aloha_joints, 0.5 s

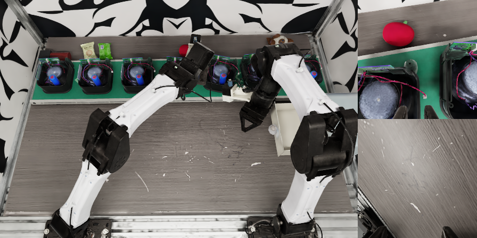R joints 9 114 98 -91 -15 -49, 301 -218 128, -33 22 -92, 75 -53 -39, 50. L joints -41 140 127 -38 -21 -22, 509 -55 119, 67 -11 -73, -18 -98 -2, 16. Camera -17 -20 881, 41 2 -91, -1 -100 -2
[-0.708, 2.440, 2.210, -0.659, -0.360, -0.392, 0.19, 0.149, 1.994, 1.703, -1.582, -0.261, -0.856, 0.58]

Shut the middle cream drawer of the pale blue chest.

[-0.712, 2.433, 2.240, -0.718, -0.347, -0.397, 0.19, 0.313, 1.946, 1.636, -1.616, 0.144, -0.897, 0.59]
